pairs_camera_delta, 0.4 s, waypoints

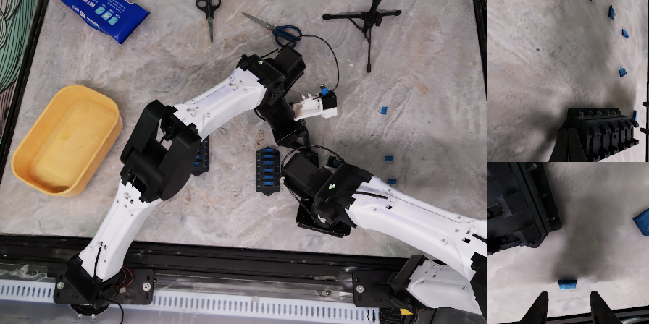R 156 122 815, 3 32 95, 96 24 -11, 39. L 137 -33 875, 58 60 55, 10 61 -78, 0. Camera 845, -3 -31 -95

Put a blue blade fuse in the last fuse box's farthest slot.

R: position x=-1 y=+2 z=+10 rotation rx=+0.1 ry=-0.1 rz=-0.1 | L: position x=-11 y=+8 z=+24 rotation rx=-0.2 ry=-4.0 rz=+0.7
